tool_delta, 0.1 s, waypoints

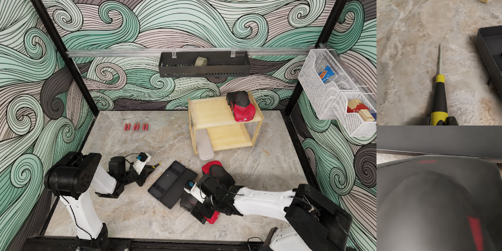R 19 827 302, -42 87 26, 54 1 84, 94. L -207 846 474, 64 49 59, 68 -1 -73, 15. Camera 859, -3 75 66, 100 4 0

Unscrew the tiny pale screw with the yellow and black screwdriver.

R505497505502498496501 L501500500500500500485
